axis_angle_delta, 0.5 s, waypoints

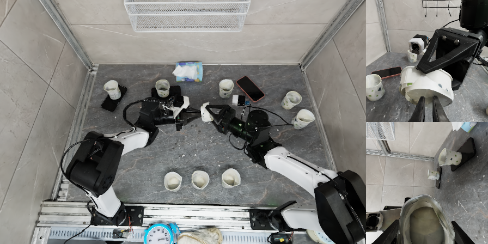R 362 -45 194, 59 79 -17, -1 -20 -98, 57. L 356 -1 189, 12 -99 -3, -99 -12 5, 11. Camera 23 36 842, 42 3 -91, 2 -100 -2

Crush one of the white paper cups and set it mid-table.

right position: -0.4 0.2 0.2; rotation: 0.24 0.08 0.97 5.8; gripper: 5.2
left position: -0.6 1.7 -0.1; rotation: -0.23 -0.47 -0.85 3.9; gripper: 1.0
